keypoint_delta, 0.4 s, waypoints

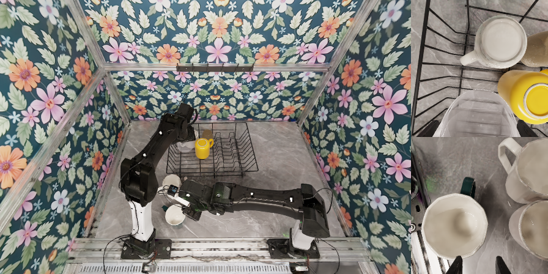R -76 739 247, -52 83 17, 34 2 94, 30. L -105 707 568, -1 90 43, 98 -7 17, 71. Camera 899, 0 77 63, 100 0 0

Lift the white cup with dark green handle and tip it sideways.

R499504500511507512512504502 L500513510442502500522489514
